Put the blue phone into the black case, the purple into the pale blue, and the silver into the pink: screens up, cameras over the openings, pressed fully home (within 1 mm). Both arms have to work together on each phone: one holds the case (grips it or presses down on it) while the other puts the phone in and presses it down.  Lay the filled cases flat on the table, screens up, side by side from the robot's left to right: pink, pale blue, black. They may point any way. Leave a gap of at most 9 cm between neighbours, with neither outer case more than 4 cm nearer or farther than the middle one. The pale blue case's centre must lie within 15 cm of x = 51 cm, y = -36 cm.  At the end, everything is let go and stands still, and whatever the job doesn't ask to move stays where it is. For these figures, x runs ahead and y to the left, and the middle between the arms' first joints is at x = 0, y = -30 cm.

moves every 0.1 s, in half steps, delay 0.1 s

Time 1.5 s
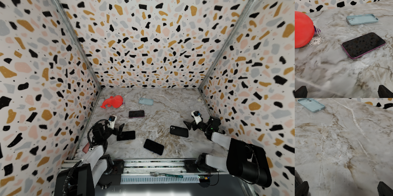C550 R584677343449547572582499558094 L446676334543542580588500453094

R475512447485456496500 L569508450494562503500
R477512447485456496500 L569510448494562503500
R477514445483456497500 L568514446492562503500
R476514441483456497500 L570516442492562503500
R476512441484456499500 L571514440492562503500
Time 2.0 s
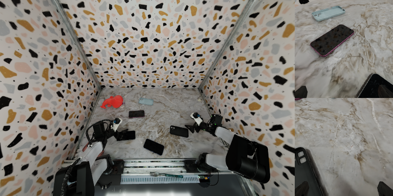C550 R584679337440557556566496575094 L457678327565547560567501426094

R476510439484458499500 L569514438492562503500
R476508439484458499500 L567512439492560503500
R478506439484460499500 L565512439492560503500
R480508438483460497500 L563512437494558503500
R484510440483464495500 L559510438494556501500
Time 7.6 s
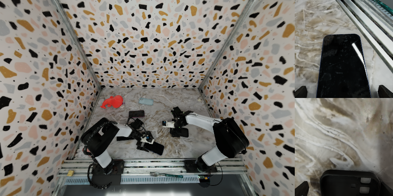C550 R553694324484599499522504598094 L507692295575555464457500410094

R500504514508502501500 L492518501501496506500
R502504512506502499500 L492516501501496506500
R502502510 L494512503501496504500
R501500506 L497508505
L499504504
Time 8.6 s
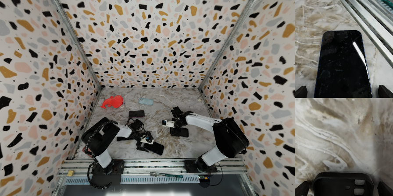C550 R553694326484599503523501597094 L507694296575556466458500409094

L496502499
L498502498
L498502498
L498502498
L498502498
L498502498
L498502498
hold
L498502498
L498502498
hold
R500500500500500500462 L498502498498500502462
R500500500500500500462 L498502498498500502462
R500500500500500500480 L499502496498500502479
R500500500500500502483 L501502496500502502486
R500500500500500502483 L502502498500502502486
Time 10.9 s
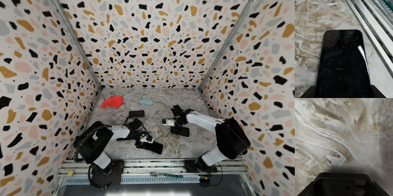C550 R552687328484599503528502596075 L505688296573562473468496405071

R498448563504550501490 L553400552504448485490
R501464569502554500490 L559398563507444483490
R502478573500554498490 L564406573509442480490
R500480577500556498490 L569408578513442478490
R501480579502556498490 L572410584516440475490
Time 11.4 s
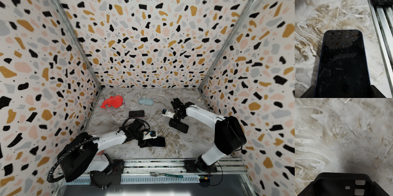C550 R551681340486599507556502583075 L510682301574568495501492400071

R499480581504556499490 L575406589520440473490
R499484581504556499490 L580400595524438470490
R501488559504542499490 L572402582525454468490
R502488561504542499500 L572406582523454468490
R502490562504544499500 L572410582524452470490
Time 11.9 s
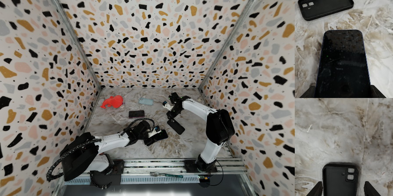C550 R550680351489599510577502564057 L515681310567571520533496406071

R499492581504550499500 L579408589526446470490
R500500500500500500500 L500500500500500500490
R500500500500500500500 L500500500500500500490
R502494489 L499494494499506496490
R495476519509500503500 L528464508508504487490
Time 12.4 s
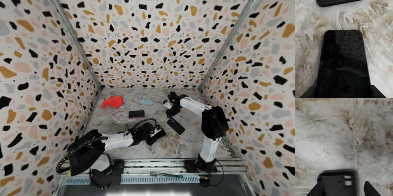C550 R551684354492599507584503554057 L513687311555579527545498411071

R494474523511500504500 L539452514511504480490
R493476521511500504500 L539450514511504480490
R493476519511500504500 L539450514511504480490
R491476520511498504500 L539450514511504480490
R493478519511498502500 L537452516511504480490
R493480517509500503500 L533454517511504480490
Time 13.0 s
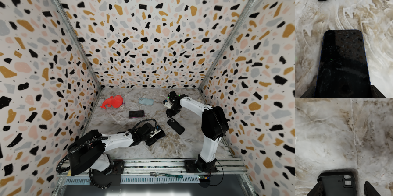C550 R551682356491599509584503554057 L514687311556578527545498411071

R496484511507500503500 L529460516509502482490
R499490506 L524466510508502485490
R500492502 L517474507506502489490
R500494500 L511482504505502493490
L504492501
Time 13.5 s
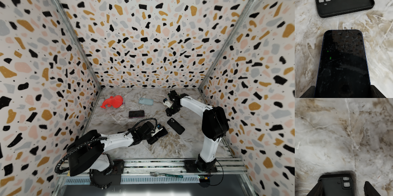C550 R550681357490599511584502554057 L517682313562573529544499410071

hold
hold
hold
R502510486504492499537 L500498500507500491490
R503516471508484499537 L500496500513500482490
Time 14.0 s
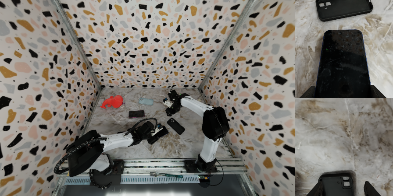C550 R550680357490599512584502555074 L518681313563572530544499410071

R507526456510478498520 L498498498517500477490
R505528457508478501500 L495502497515500477490
R501526465509478503500 L500498500513500478490
R495530483507484503500 L505490503514500475490
R493532493505490503500 L505490503514500475490
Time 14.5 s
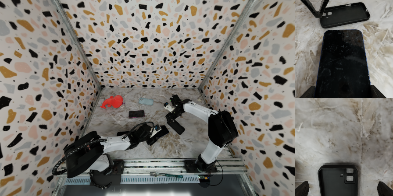C550 R553684349488598515578499563094 L518680313572560535543501410071

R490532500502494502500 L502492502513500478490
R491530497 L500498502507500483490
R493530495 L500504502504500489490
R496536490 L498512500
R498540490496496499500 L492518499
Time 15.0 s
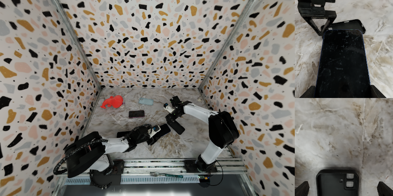C550 R552686350486597519577498564094 L520675314579547538542503409062

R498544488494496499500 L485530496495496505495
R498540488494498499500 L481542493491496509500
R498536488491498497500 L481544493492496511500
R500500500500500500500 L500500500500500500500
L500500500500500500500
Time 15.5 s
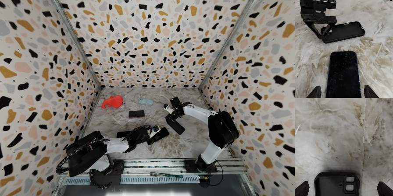C550 R552687351486597520576498564094 L519678313579548538542502409057

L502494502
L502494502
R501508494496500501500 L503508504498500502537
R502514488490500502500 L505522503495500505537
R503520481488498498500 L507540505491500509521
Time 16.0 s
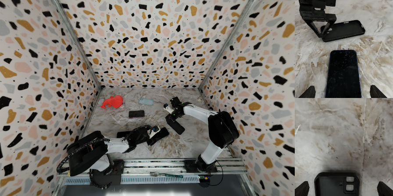C550 R552687350486597520576498565094 L519679313579549538542502409093

R502526475485498496500 L509546507490500512500
R502526477487498496500 L512528510493500507500
R505532479487498494500 L512520510497502505500
R504536477487498494500 L509518509499502504500
R504538475487498494500 L509522507
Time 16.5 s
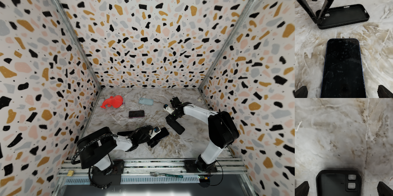C550 R552687349486597518576499565094 L519688313575557535542500409093

R504540475485498492500 L509516505498502502500
R504544475485498492500 L511510506
R506546475487500492500 L511506506
R506546477487500494500 L511506508
R507544479489500494500 L509508507
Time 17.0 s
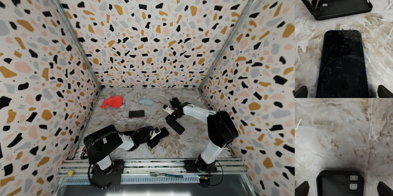C550 R552689348487598516576499565094 L519693313573559534542499409093

R505544483489500494500 L509508507
R504542485491500495500 L509502505
R504540485491500495500 L507498503
R505536483491500495500 L505498503
R506534485491500495500 L504498501
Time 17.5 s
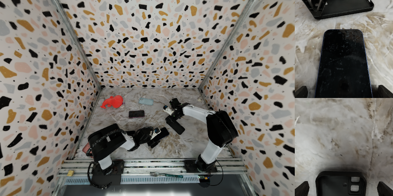C550 R552690348487598516576500565094 L520694314574558534542500409093

R505534483491500495500
R505534483491500495500
R504530485491500495500
R503520491493500497500
R500506498
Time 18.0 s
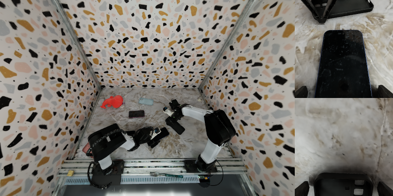C550 R552694346489599512576501565094 L520694314574558534542499409093

hold
hold
hold
hold
hold
R500500500500500498463 L498502500500500502463
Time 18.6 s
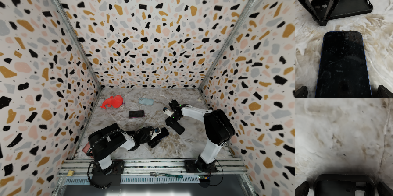C550 R552694346489599512576501565094 L521693314575557534542500409093

R500500500500500498463 L498502500500500502463
R500500500500500500480 L498502500500500502479
R500498500500500500483 L498502500500500502486
R500498500500500500483 L498502500500498502486
R500498500500500500483 L498502500500498500486
R500472500
R500446500
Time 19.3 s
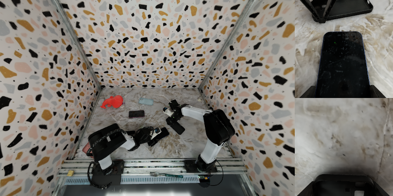C550 R553694346489599511576501565075 L521693314575557534541500409071

R498430514500510500490 L498474500
R496420527502520502490 L498446500
R497440545504534501490 L503426506500488500490
R501466555502544500490 L515410516502478498490
R505492566500550498490 L528406534503464495490
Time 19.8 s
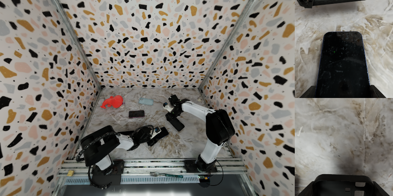C550 R550683353489598515583501556075 L520687314572560536545501411071

R506508576496552499490 L531412540501454496490
R507508582498554498490 L528416550501446496490
R508500588500556500490 L526414559501440496490
R510496588502556498490 L526420563503438493490
R510498586500556498490 L525434565503436493490
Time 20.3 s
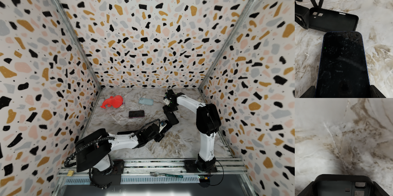C550 R548686370494599516596501528075 L529672322560559554566501425071

R510500577500552498490 L522468561502436498490
R513502567498548498490 L516490560500436500490
R518500538497534496490 L516502560502436498490
R519496515497522496490 L518502560505436495490
R520508499497512496490 L520508560507436495490
